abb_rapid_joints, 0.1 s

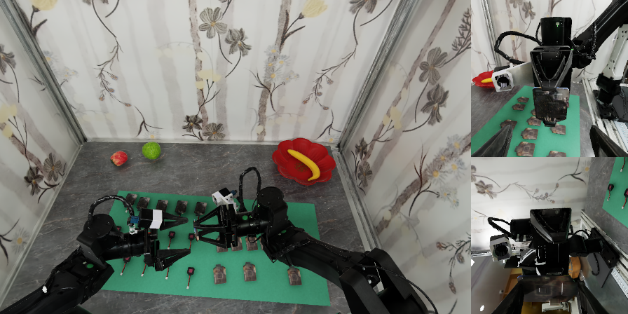R joints 35 86 42 40 -65 90, 210 32 254, -19 98 -4, -7 -5 -100, 51. L joints -22 54 19 33 53 -1, 200 73 243, 23 -97 -4, -97 -23 5, 82. Camera -99 -41 874, 67 -1 -74, 3 -100 4
T_ROB_R: MoveAbsJ [34.6,86.5,42.4,39.6,-65.3,89.8], vmax, fine, tool0;
T_ROB_R: g_MoveTo 51.4;
T_ROB_L: MoveAbsJ [-22.1,54.0,18.8,32.9,53.0,-1.5], vmax, fine, tool0;
T_ROB_L: g_MoveTo 82.2;

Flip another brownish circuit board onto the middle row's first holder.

T_ROB_R: MoveAbsJ [35.5,87.8,42.6,45.2,-64.8,90.6], vmax, fine, tool0;
T_ROB_R: g_MoveTo 40.4;
T_ROB_L: MoveAbsJ [-23.6,57.3,19.9,38.2,52.4,-1.9], vmax, fine, tool0;
T_ROB_L: g_MoveTo 82.7;
